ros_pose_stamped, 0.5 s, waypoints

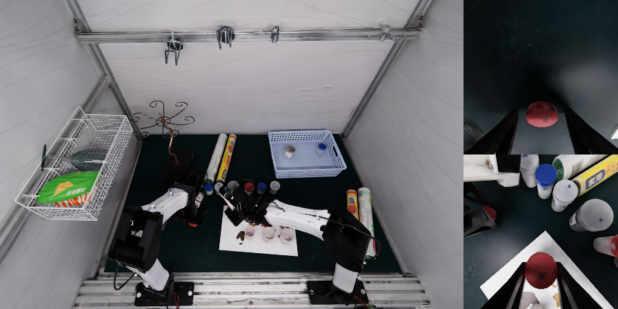R 281 64 68, 38 37 -84, 69 -72 0, 41. L 264 230 13, 0 0 -100, -27 -96 0, 72. Camera -83 62 905, 62 0 -78, -1 -100 -1
right_pose: {position: {x: 0.2811, y: 0.0637, z: 0.0678}, orientation: {x: -0.891, y: -0.359, z: -0.258, w: 0.106}}
right_gripper: {position: 0.0413}
left_pose: {position: {x: 0.2641, y: 0.2296, z: 0.0133}, orientation: {x: 0.990, y: -0.138, z: 0.000, w: 0.002}}
left_gripper: {position: 0.0716}

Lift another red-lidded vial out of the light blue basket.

right_pose: {position: {x: 0.2864, y: 0.0695, z: 0.0573}, orientation: {x: -0.891, y: -0.350, z: -0.269, w: 0.105}}
right_gripper: {position: 0.0339}
left_pose: {position: {x: 0.2639, y: 0.2296, z: 0.0133}, orientation: {x: 0.990, y: -0.138, z: 0.000, w: 0.002}}
left_gripper: {position: 0.0712}
